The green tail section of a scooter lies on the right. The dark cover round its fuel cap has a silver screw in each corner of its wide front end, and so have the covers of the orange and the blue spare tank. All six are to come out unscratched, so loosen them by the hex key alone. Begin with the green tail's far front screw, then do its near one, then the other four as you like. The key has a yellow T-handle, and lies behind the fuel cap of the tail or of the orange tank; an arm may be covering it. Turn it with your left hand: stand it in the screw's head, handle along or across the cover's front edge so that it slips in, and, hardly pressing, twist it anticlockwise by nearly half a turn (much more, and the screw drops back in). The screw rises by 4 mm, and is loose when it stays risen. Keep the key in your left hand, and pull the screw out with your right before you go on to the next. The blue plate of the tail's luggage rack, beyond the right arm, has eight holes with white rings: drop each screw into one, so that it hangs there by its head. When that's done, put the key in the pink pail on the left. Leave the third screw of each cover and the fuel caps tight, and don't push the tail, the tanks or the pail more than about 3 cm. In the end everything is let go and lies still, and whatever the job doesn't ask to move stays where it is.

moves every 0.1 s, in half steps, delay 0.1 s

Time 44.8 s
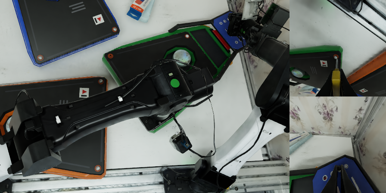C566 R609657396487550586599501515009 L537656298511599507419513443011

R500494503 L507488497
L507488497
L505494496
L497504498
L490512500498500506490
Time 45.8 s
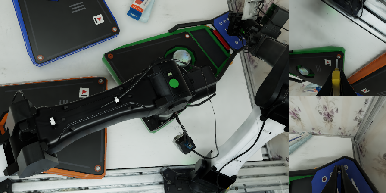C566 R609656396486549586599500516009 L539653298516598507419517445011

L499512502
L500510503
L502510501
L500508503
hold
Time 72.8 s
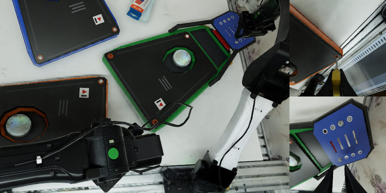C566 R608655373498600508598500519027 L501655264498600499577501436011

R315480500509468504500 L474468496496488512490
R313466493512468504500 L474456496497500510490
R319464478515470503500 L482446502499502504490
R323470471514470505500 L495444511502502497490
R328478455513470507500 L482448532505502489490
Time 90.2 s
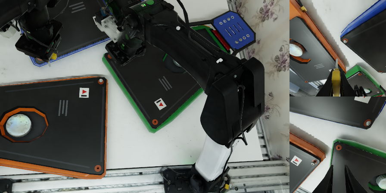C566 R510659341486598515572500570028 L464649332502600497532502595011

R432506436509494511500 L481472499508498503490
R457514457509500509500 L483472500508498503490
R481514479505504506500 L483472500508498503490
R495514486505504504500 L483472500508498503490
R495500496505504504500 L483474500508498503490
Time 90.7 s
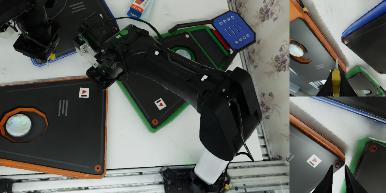C566 R501666328485598513567501574028 L463648332502600497531502595011

R491492499506502505500 L483480500505498504490
R489486502505502506500 L488490499
R490488500505502506500 L493498500
R492488497504502505500
R492490497504502505500
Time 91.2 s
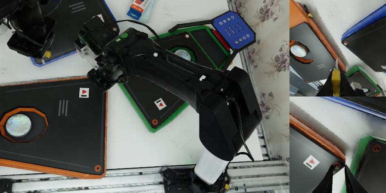C566 R501667328485598513568500574028 L461645332501600500530500595011

R492488497504502505500
R492488497504502505500 L502504501
R492488497504502505500 L502504501
R492488497504502505500 L502504501
R492488497 L502504501
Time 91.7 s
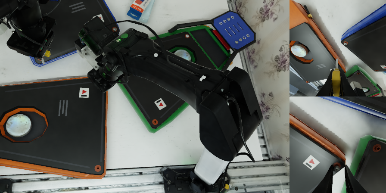C566 R501667328485598514568500573028 L461645332501600500530500595011

R492488497 L502504501
R494488498 L502504501
R497490500 L502504501
R499494502 L502504501
L500506500
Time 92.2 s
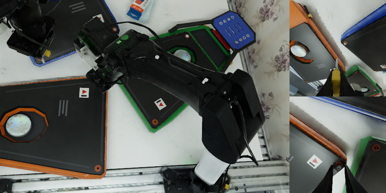C566 R500666327483597515568501573028 L461645332501600500530499595011

L501506498
hold
hold
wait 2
R500502500501500498480
R500502500501500498480
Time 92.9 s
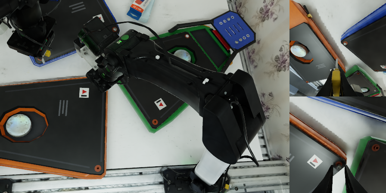C566 R500666327483597515568501573019 L461645332501600500530500595011

R500502500500500500489
hold
hold
hold
R503502500
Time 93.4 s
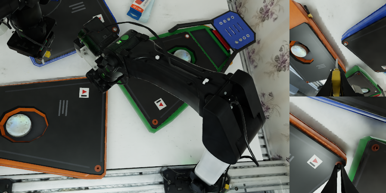C566 R500666327483597515568500573010 L461645332501600500530500595011

R504502498497500498500
R507500493
R511498491495500494500
R515492486493500493500
R518484486491500491500
R520472482491500491500
R522462479490500490500
R523450485490500493500 L498500503502500501490
R518436496494502495500 L498500506
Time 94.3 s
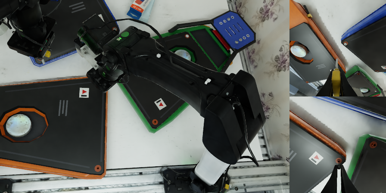C566 R502663325487598512568500573010 L461645332501600500530500595011

R524430532499506502500 L501498516509512504490
R533432556501510506500 L506498526513522507490
R569448589500516503500 L518496543520552510490
R589464606499520502500 L533496553525578510490
R605480611496520499500 L548490560529610514490
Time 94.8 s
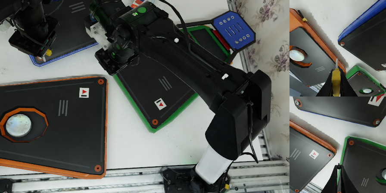C566 R510650339485597517576500565010 L463647336499600505547497588011

R614498609492518497500 L552486562532630518490
R621508599491516496500 L552482565531642525490
R624506592491516499500 L551482569531648532490
R631504582493516500500 L555482571532652538490
R634504577493514500500 L556482570531652542490
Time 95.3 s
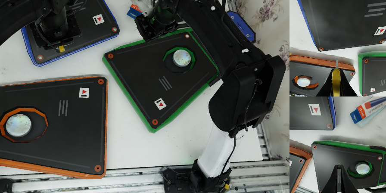C566 R536647361489597520587500550010 L473648344498598520597497524011

R640508566493514500500 L555480567529652548490
R643512559492514501500 L555478567530650554490
R648516545492514501500 L556476570529648558490
R651516540492514501500 L557474571530646561490
R652518528492514504500 L558474569529644565490
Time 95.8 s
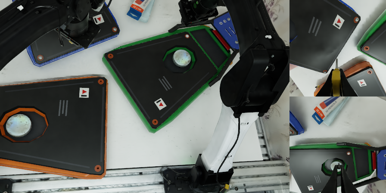C566 R567647374492597522594500534010 L483648353494594534575526440011

R652520521492514504500 L556476565527642572490
R655522514495514504500 L558474564527640576490
R657522512498512503500 L559474565526638580490
R652526511500510503500 L562476562522636582490
R648530511504510501500 L563480556520636586490
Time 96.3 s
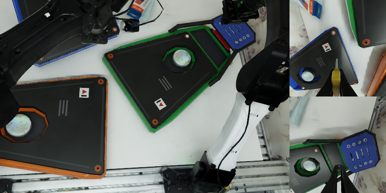C566 R602648379496597524598499519010 L493649362491587548489547413011

R621536506503506500500 L562488547515628582490
R595538505503502500500 L559498538510620579490
R558540498499498502500 L553502529506598564490
R527544490494494505500 L548508522505578551490
R510540490494494505500 L540508516505552534490
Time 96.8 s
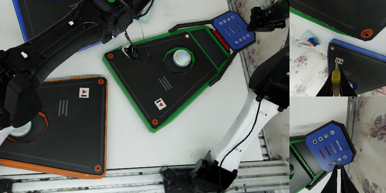C566 R621652377500597525599497512010 L502652368491583556423530443011

R503536490494494508500 L535508513506532519490
R502528497496496505500 L520504502502518511490
R503516500499496504500 L505502494499510509490
R506516499 L507490500502506504490
R504516498 L515484511507502497490
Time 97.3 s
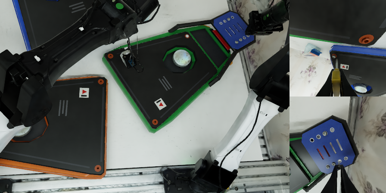C566 R621655377499597523599498514010 L506657368490583555411518458011

R505516496 L517484510508502496490
R505516496 L514488508508502496490
R505518494498498506500 L512492504507502497490
R505518494498498506500 L512490504507502497490
R505514494498498506500 L512478504508502496490
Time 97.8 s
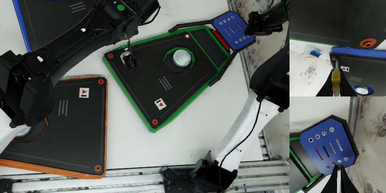C566 R621657376498597523599499514010 L507659368490583556411517458011

R505508496 L510480503506500495490
R502506497 L509480504506500495490
R502506497 L509480504506500495490
R502506497 L509480504506502495490
R502506497 L509480504506502495490
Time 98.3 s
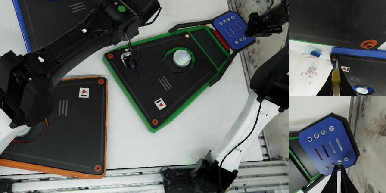C566 R621657376497597523599499515010 L507659368489582556411517458011

R501506498 L509480504506502495490
R498506499 L509480504505502494490
R497506500 L509480504505502494490
R499506502 L508480503504500495490
R500506500 L508480503504500495490
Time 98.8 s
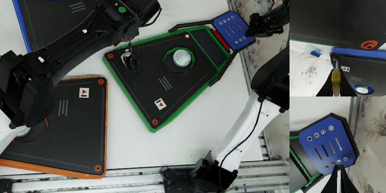C566 R622657376496597523599500515010 L507659368489582556411517458011

R500506500 L506480505504500495490
R500506500 L506484505504500495490
R500506500 L506486505
R500506500 L505492504
L502496501
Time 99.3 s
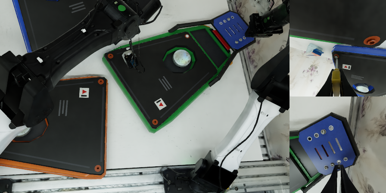C566 R622657376496597523599500515010 L508656369492581558411520459011

L498504496
L496504495
L495510494
L495510494
L495510496
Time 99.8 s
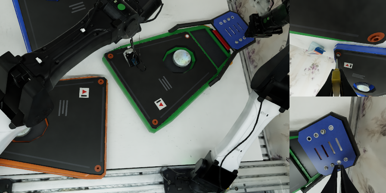C566 R622657376496597523599501515010 L508655369493581559411521459011

L495508496
L497508498
L498506499
L500506500
L500506500
L500506500
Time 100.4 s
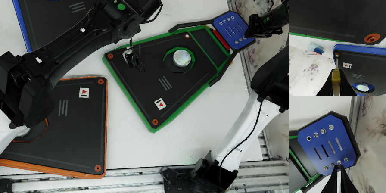C566 R622658376496597523599501515010 L508655369492581558411520459011

L500506500
L500506500
R502500501 L504508498
R503502500 L508508496500502500490
R503502500 L508510499
R503504500 L506510499
R503506500497500500500 L503506502
R502506501 L502506504
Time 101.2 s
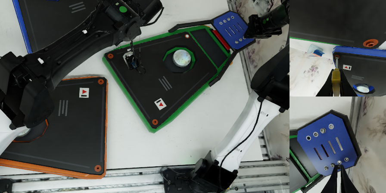C566 R621658376495597522599501515010 L509658368491582557410519460011

R503508502 L502504504500500500490
R503506502 L499504504
R503504502 L499506504
R503502502 L498512503
L498512503
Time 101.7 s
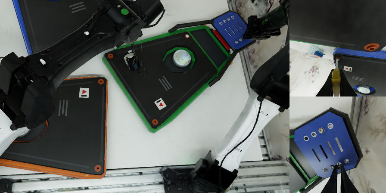C566 R622660376495598521599502515010 L510658367492582557410519460011

L498508503
L496506502
L498500503
L498500503
L499498504
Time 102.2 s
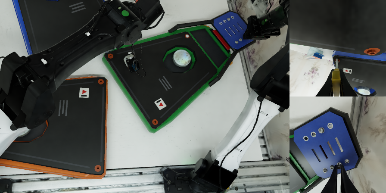C566 R622660376495598521599502515010 L510660367491582557410518460011

L500498503
L500496503
R502496501 L499498502
R502496501
hold
L499496502
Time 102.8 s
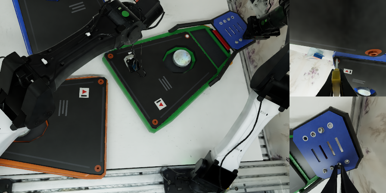C566 R622660376495598521599502515010 L510660367492582557410518460011

L499494502
L498496503
L499494502
L499494502
L498496503
L499496502
L499496502
L499496502
L499496502
hold
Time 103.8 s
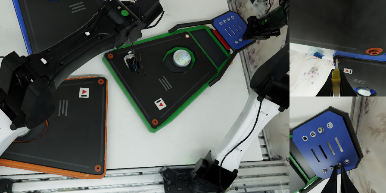C566 R622660376495598521599502515010 L510659368492582557410519460011

hold
hold
R500498500500500500509 L502496497
R500498500500500500509 L505492496
R500498500500500500507 L504488498
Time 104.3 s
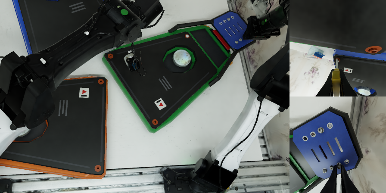C566 R622660376495598521599501515018 L510657368493582557410520460011

L502498497502500501490
R500498500 L497514493
R500494500 L495518494498500506490
R500482500 L497498500
R498478496 L496496502
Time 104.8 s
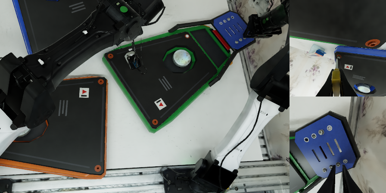C566 R622657377496597524599500515018 L510656368493582557410520460011

R496476492493500503500 L496496502
R494486488490500503500 L493496503
R493500485488500506500 L492498504502498501490
R491508481486500505500 L494494505
R490516483488500506500 L495488506
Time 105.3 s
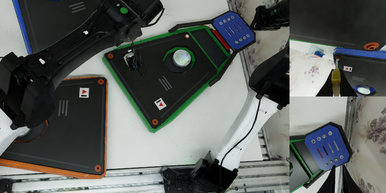C566 R623650378498596526599498515018 L509658368492582557410519460011

R492520484488500506500 L496490505
R494520488489500505500 L496494502
R493520493492500504500 L496494502
R495520494492500504500 L496494502
R495520494492500504500 L497492500
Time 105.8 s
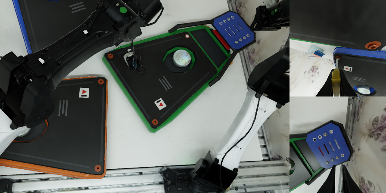C566 R623649377497597524599499515018 L509658368493582557411520460011

R495520494493500503500 L497492500
R496514495 L496492502
R497504498 L497492500
R500492503 L497492500
R502486504 L496492502
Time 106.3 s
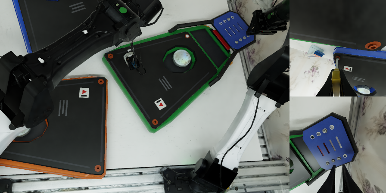C566 R622654375495598519599503515018 L509658368493582557411520460011

R502486504 L497492500
R502486504 L497494500
R502486501 L500496500
R500488500
R500488500
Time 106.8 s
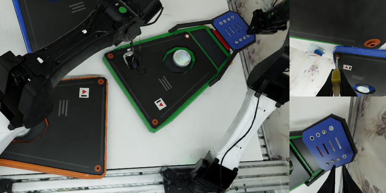C566 R622653376495598520599502515018 L509657368492581558411520460011

R500488500
R500490500
R500492500
hold
hold
hold
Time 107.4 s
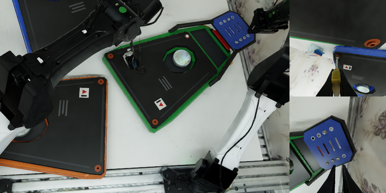C566 R622652376496598521599501515018 L509657368492581558411520460011

hold
hold
hold
R500504497
hold
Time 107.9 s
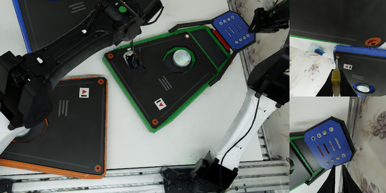C566 R622652376496598521599501515018 L509656368492581558411520460011

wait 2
L499504502
L498504503
L498506503
L498508503499498502490
L499512502
L499516502498500503490
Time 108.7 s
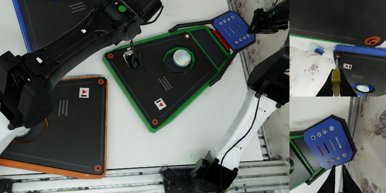C566 R622652376495598520599501515018 L509655369493581559411521460011

L497532500494500505490
L497536498494500505490
L497538500494500505490
L497542498494500505490
L497540498494500505490
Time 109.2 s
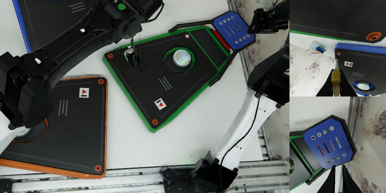C566 R622652376496598520599501515018 L509654369493580559411522460011

L497540498494500505490
L499534502495500504490
L499532502495500504490
L499532502495500504490
L500528500
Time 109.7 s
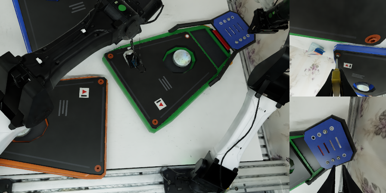C566 R622652376496598520599501515018 L509656369492581558411520460011

L500516500
L500512500
L500512500
L500512500
L500512500
L500512500
L500512500
L500512500
L503512492494498498490
L503516485490496493490
L504516481488486486490
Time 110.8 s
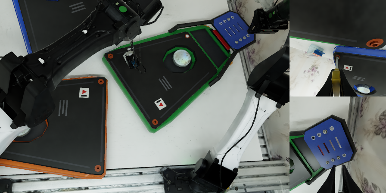C566 R622652376496598520599501515018 L509657369492581558411520459011

L505518476486478478490
L505518476485500494490
L505518476485524511490
L505518476484510501490
L505516476486486485490
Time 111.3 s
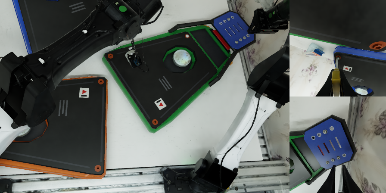C566 R622652376496598520599501515018 L509657369493582557412522457011

L503518475486500495490
L503518475485522511490
L503518475486508502490
L503518475488486486490
L503518475487500498490
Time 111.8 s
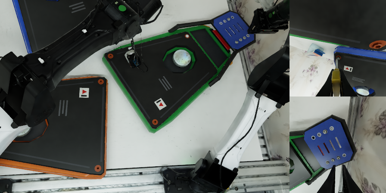C566 R622652376496598520599501515018 L509657369494582557413524457011

L502516474486522512490
L497512483491520516490
L494510491496510512490
L494508495499502509490
L491506499501500508490
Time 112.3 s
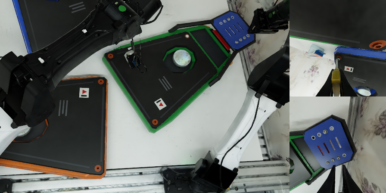C566 R622652376496598520599501515018 L510658369494582557411522459011

L491508496500500507490
L491508496500500507490
L491508496500498507490
L491508496498498506490
L491508496498498506490
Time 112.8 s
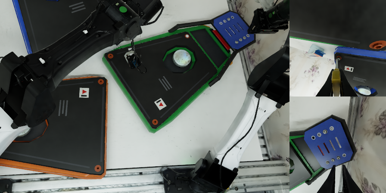C566 R622652376496598520599501515018 L510658369493581558411521460011

L491508496498498506490
L491508496498498506490
L491508496
L492500497499500504490
L494494495
L497490493500500503490
L499486492
L503484490502502501490
L505482489
L504482491
L501482491
L499482492
L497484493
L497486493502500501490
L495486494
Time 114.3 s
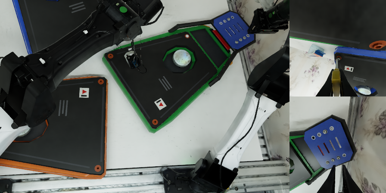C566 R622652376496598520599501515018 L510658369493581558411521460011

L495488494
L495490494
L495490494
L495490494500500503490
L495490494
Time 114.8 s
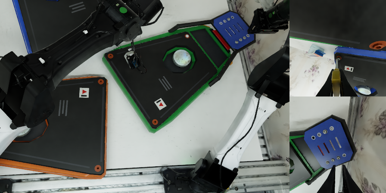C566 R622652376496598520599501515018 L510658369493581558411521460011

L494490495
L495490494
L495490494
L494490495
L494490495
L495490494
L495490494
L495482494
L496474495502500501490
L501462496504500498490
L504454495506500495490
L510450497509502494490
L514446498510502493490
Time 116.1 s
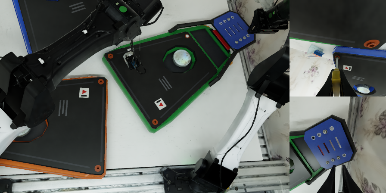C566 R622652376496598520599501515018 L509657368492582557411519460011

L515444496511502491490
L518444496511502491490
L517444497511502491490
L514442498511502491490
L513442499511500491490
L513442499511502491490
L513442499511502491490
L512446501511500491490
L512450501510500493490
L510460500507500493490
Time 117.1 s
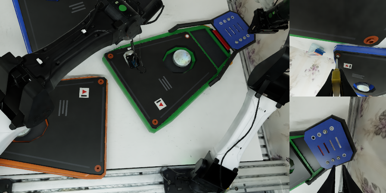C566 R622652376496598520599501515018 L509654368493581558411521460011

L506478499
hold
L496508499
L496512499
L496512499
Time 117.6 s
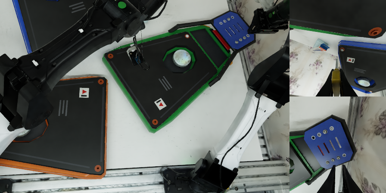C566 R622652376496598520599501515018 L511649368496579561411525462011

L497510500
L497510500
L497510500
L502510501
L502510501
L502510501
L502510501
L502508501
L502508501
L502508501
L502508501
L502508501
L499512502
L498516503
L494518501498500503490
